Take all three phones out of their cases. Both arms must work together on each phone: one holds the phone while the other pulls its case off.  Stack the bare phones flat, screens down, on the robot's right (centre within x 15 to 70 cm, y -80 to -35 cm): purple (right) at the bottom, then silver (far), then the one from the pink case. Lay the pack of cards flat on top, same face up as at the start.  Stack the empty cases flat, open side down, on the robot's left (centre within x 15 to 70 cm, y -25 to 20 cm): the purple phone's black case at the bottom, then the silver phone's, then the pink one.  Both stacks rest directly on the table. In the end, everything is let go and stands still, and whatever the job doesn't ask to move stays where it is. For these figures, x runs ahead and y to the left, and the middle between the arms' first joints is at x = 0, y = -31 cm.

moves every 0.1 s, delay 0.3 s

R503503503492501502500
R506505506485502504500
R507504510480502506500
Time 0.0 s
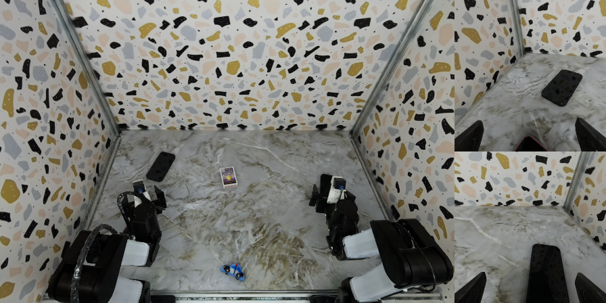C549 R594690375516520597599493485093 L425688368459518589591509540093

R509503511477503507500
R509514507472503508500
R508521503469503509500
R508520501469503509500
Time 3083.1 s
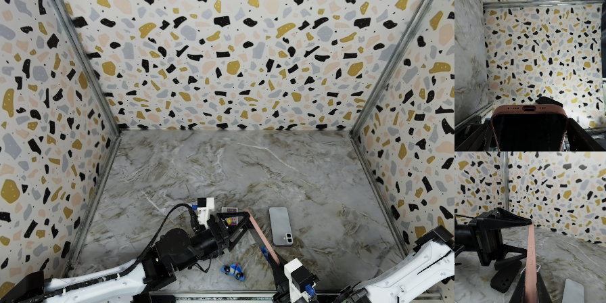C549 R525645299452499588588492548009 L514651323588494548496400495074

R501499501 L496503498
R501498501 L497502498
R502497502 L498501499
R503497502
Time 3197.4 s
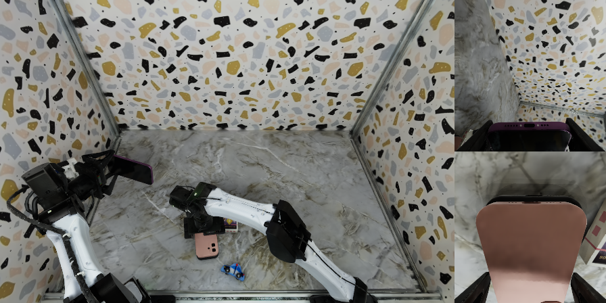C549 R482713339500600500599500514084 L418643365537524590507403523071

R500498500
R500498499
hold
R502500499
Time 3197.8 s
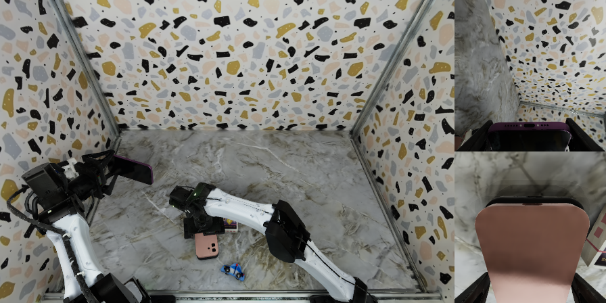C549 R482713339500600500599500514084 L418643365537524590507403523071

hold
hold
hold
R500485500
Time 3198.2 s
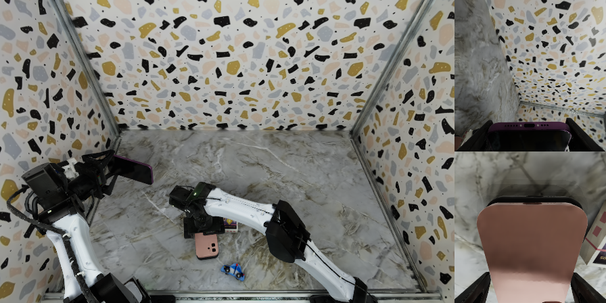C549 R482713339500600500599500514084 L418643365537524590507403523071

R500470500
R500458500
R503454498
R508471496498500497500
R512490494497500495500
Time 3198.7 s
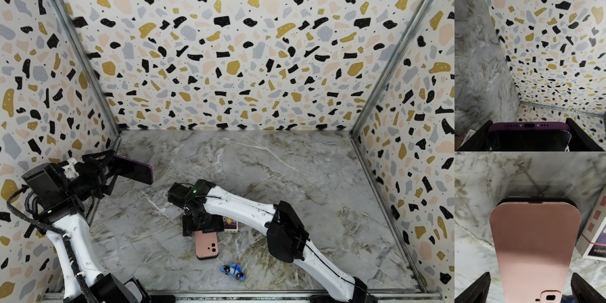C549 R481707340499600501599501514084 L418643365537524590507403523071

R515504493496500493500
R510506496497500495500
R506506498498500497500
R504506498
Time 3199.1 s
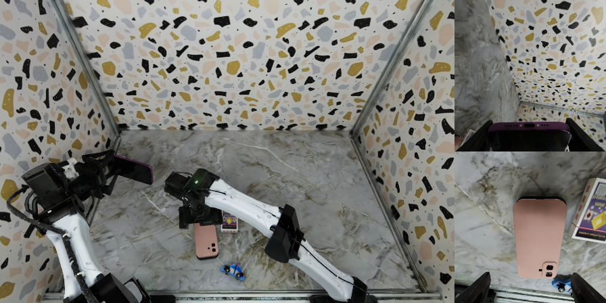C549 R480696340497600502599503514084 L418643365537524590507403523071

R503505499
hold
R499499501
R499498501
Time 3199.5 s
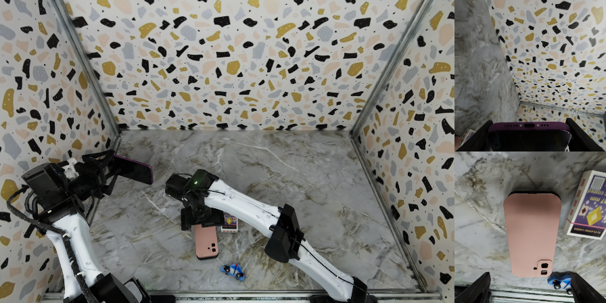C549 R482698339500600500599500513084 L418643365537524590507403523071

R499498501
R498497501
R498496501
R499496501
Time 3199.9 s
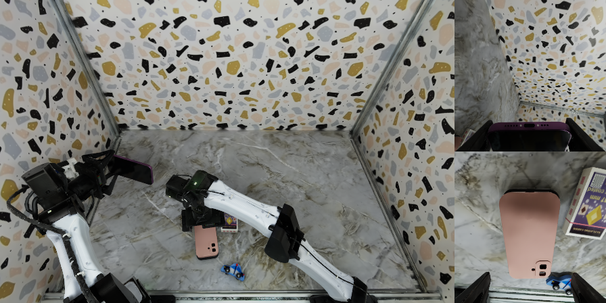C549 R482699339501600500599499514084 L418643365537524590507403523071

R499496501
R499496501
R499496501
R499496500
R504489497500501509509
R509482494499501517509
R511472492499501525505
R497459499502501535500
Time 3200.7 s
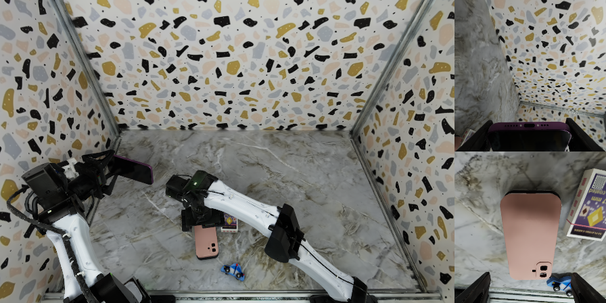C549 R482699339501600499599499514086 L418643365537524590507403523071

R490460500503501537500
R490469497501500535500
R491475494500499532500 L515500503500505500490
R492476494500499531500 L530500505500511500490
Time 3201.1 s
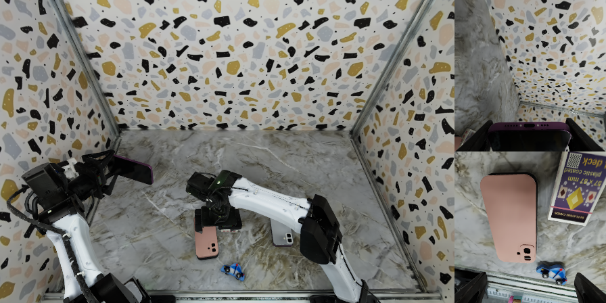C549 R492693335485599497598515510092 L418643365537524590507403523071

R490477496500499526500 L534499506500512500490
R491474496500499526500 L537499504500513500490
R492473496500499527500 L538500503500513500490
R495477495500499524500 L535500502499512500490
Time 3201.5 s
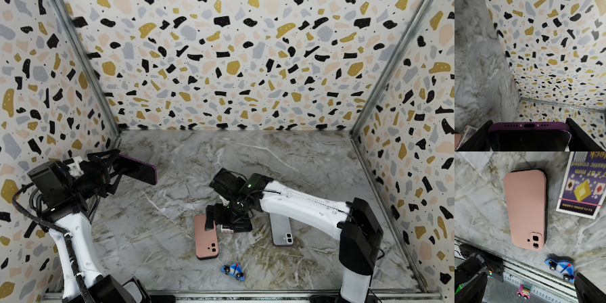C549 R495687333461592497592540508092 L423643366542524587509403522071

R496473495500499525500 L537500500499513500490
R494470495500499527500 L539499499500513500490
R495474494500499524500 L535500498500512500490
R496472494500499525500 L536500496499513500490
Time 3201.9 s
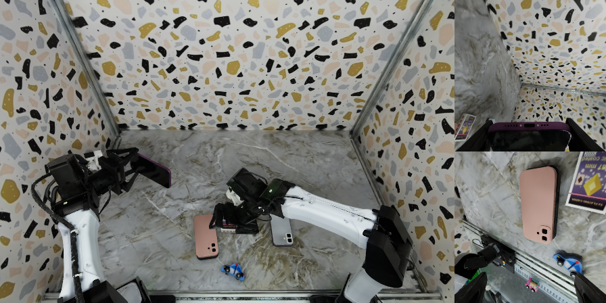C549 R498682331444582496582557507092 L435643367554524580512403521071

R496470494500499526500 L537500495500513500490
R497473495500499524500 L535500495499512500490
R498469495500499525500 L537500493499513500490
R498467494501498527500 L537500491500513501490
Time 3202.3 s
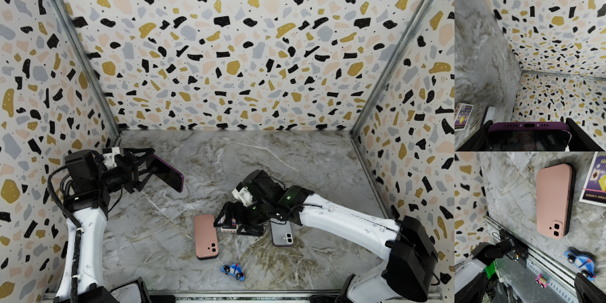C549 R500678330429570497570571504092 L448643366565524572515403519071

R498470494501498524500 L534500491499512501490
R499468493501498525500 L535500489499513501490
R499465493501498527500 L535500487500513501490
R501469493501498525500 L532500488500512501490
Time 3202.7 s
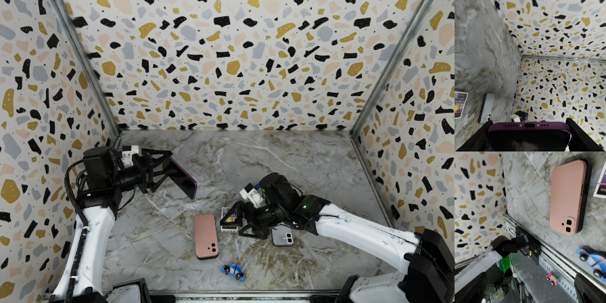C549 R503673328417556497556583501092 L460643364575524561518403516071

R502466493502498526500 L533500485500512501490
R502463492503497527500 L534500483500513501490
R502465492503497525500 L530500485500512501490
R504463492503497526500 L530500482500512501490
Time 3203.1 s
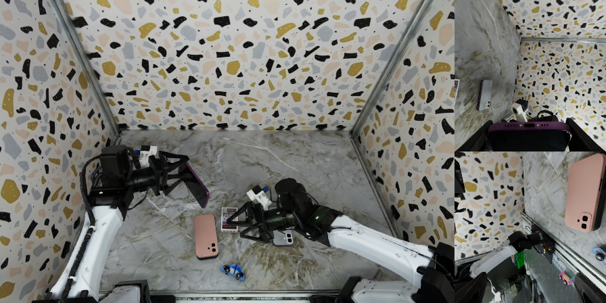C549 R506669326408540498540592498092 L472643360583525549521403514071

R506461491504498527500 L532500480500513501490
R506464491504498524500 L529500481500512501490
R508461490504498525500 L529500479500513501490
R509458490505498527500 L529500477500513501490
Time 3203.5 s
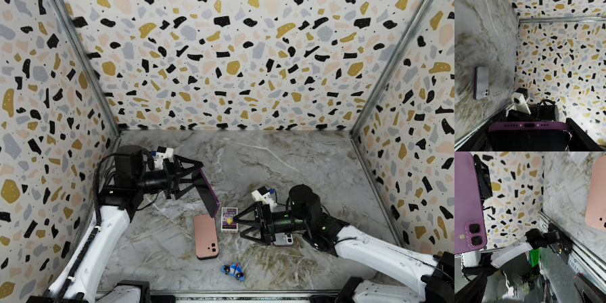C549 R508664325402521499522598496092 L483643354589525537523403510071

R510463491505499525500 L526500479500512501490
R511462489505499525500 L529502478499512501490
R511462490505499525500 L528503481499511501490
R512466491504499524500 L528504483499511501490
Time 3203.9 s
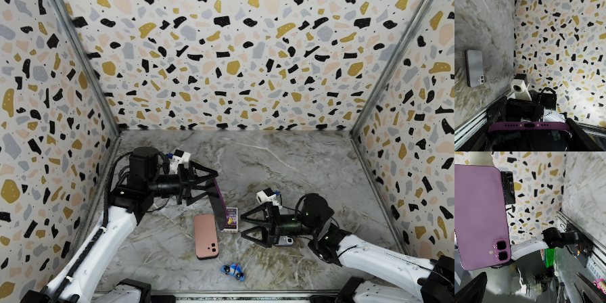C549 R511658323400503500503600494092 L493644346594525523524403507071

R510473493504499518500 L519503492499507501490
R508477494505500514500 L515504498499504501490
R506480495506501510500 L515502498500504500490
R504488497504501507500 L516501497500504500490
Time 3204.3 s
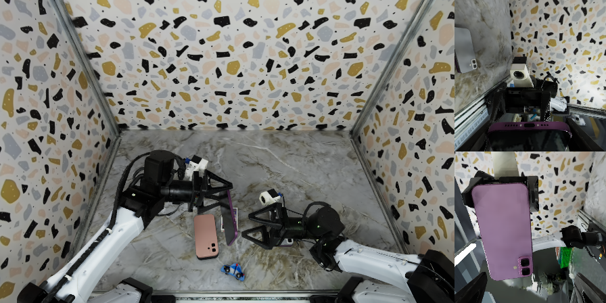C549 R513652321401485499485599493092 L502644338596526509526403503071

R503492499503501505500 L515501498500504500490
R502494499502501504500 L512502501
R502495499502501503500 L510501502500501501490
R501497500502501502500 L510501501500501501490
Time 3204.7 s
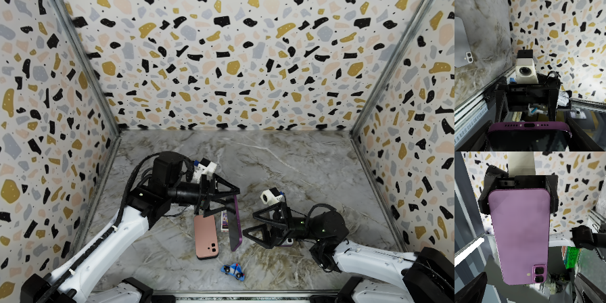C549 R514648320402478498478597496092 L506645335597526503526403502071

R500498500 L510501502500501501490
L510501503500501501490
L507500505
L505499506
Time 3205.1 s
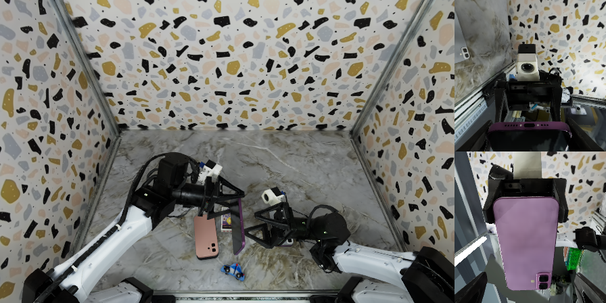C549 R515647320403475498475597497092 L509646333597526499526403502071

L504497506
L503497506
L503497506
L503497507
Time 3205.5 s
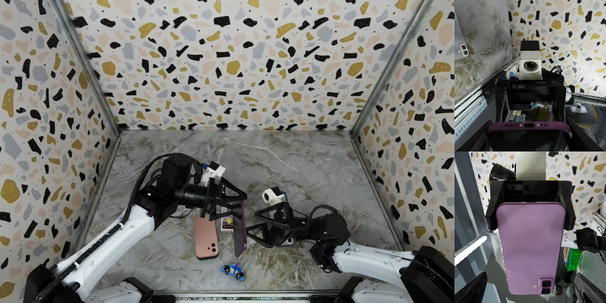C549 R515647320403475499475597498092 L511647332596526497526404502071

L503497506
L502496505
L501495503
L500496501
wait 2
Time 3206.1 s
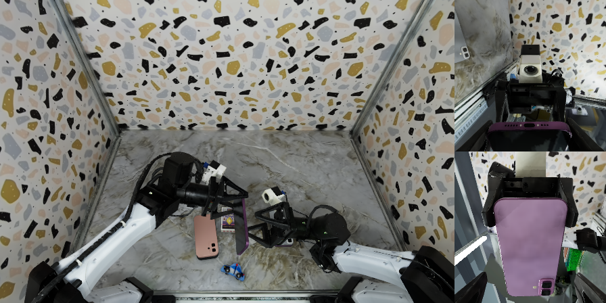C549 R515647320403475499475597498092 L511647334596527498527404502071

hold
R496498501500499500500
R492496502500497501500
R492495502
R491489501503497503500
R492483497505497504500
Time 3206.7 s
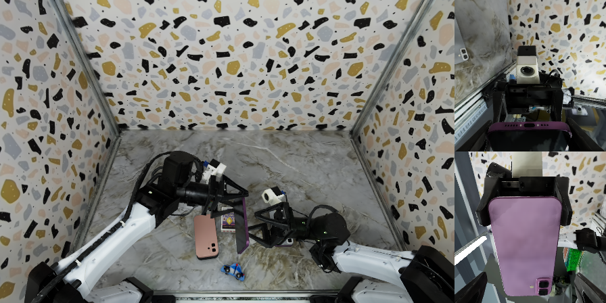C549 R515648320403476499476597498092 L511646334596527499527404502071

R491481497505497505500
R491483497504497504500
R491485499504498504500
R491485499504499504500
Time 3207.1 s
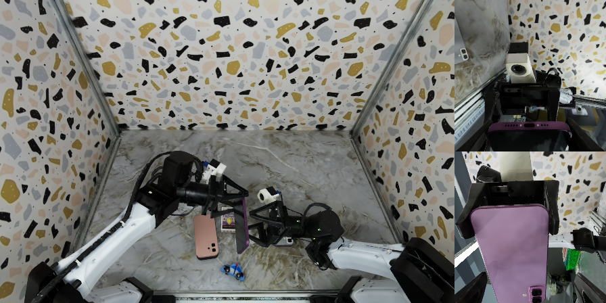C549 R512649321403477498477597496092 L511646334596527499527404502071

R494486500504500504500
R496486500503500503500
R496486500503500503500
R496486500503500503500
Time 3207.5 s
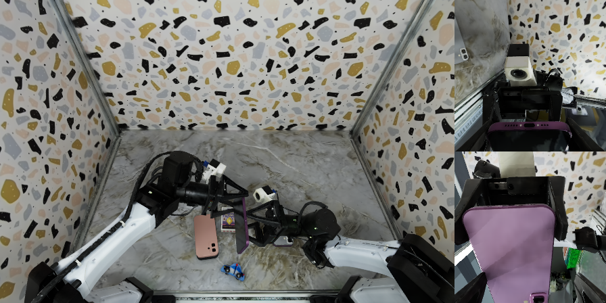C549 R510648321403476495477597496092 L511646334596526499526404502071

R496486500503500503500
R496486500502500503500
R497488500502500503500 L500502500
R498490500 L501505501
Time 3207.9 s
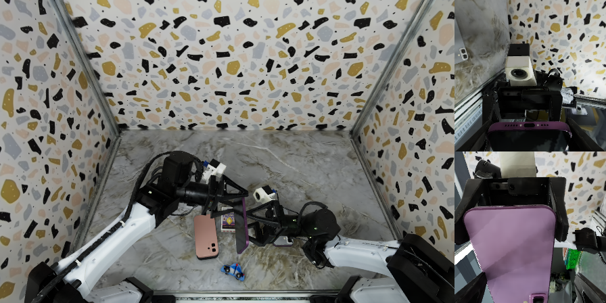C549 R510648321403476496476597497092 L511645334596526498526404502071

R498492500 L501506501
R499493500 L501507501
R499493500 L501507501
R499493500 L501507502
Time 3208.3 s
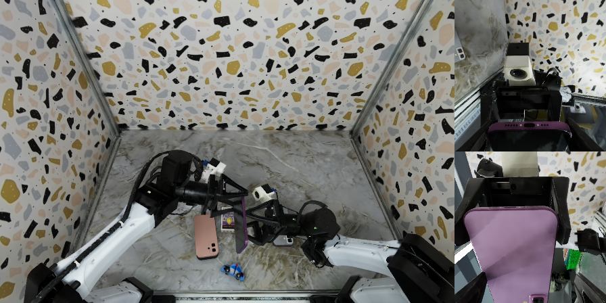C549 R509646321403475495475597498092 L511644334597525498525403501071

R499493500 L501507501
R499493500 L501507501
R499494500 L501507501
R499494500 L501507501
R499493500 L501507501
R499493500 L501507501
R499494500 L501507501
R499494500 L501507502
R502494501 L501507501
R505494501 L501507501
R506494501 L501507501
R507492500 L501507501
R508489499 L501507501
R507489498 L501507501
R506490498 L500506501
R505490498 L500506500
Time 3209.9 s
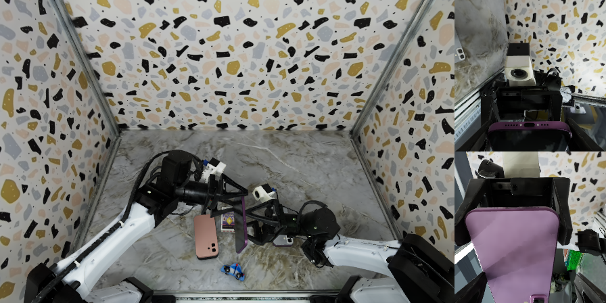C549 R509646321403475495475597498092 L511644334597525498525403501071

R505490498502499502500 L500506500
R505495498 L498501499
R505498499 L497498498
R503500499 L498498497
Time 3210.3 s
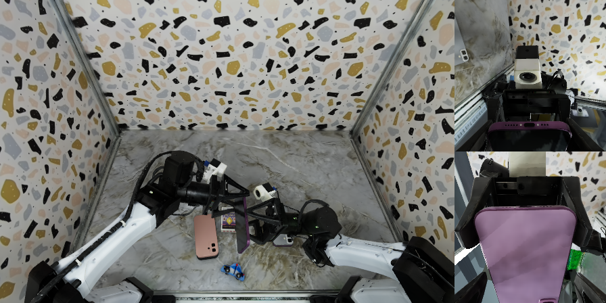C549 R510644321403475495475597498092 L512646334596528500528404502071

R502501498 L499497497
R501501498 L499496497
R501501499 L499496498
L499496498
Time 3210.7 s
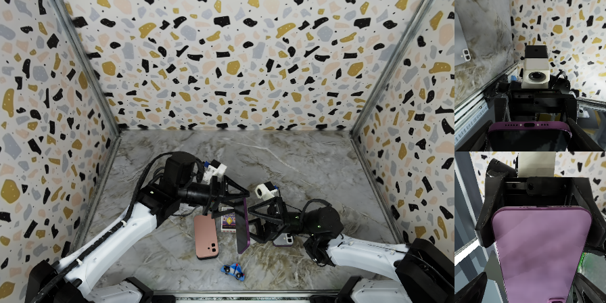C549 R511643321404474495474597498092 L512647334596528500528404502071

L499497499
L500497499
L500497500
R500502500 L500498500
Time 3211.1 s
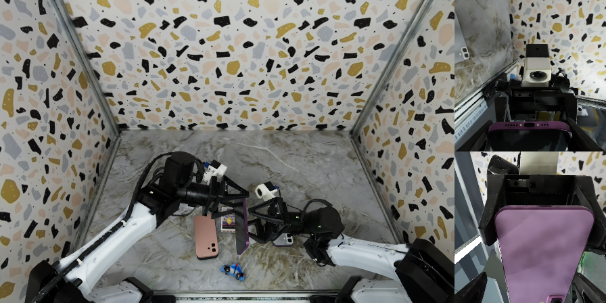C549 R511643320404474494474596499092 L512647334596527498527404503071

L500498500
L500498500
L500498500
hold
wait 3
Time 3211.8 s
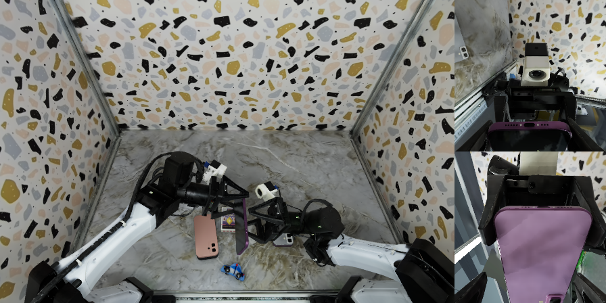C549 R511643320404474494474596499092 L512646334596527498527404502071

R498502500
R495501500
R495501500
R496501501
R496501502
R496501502
R496501502
R496501502
R497501502
R498501503
R498500502
R498500501
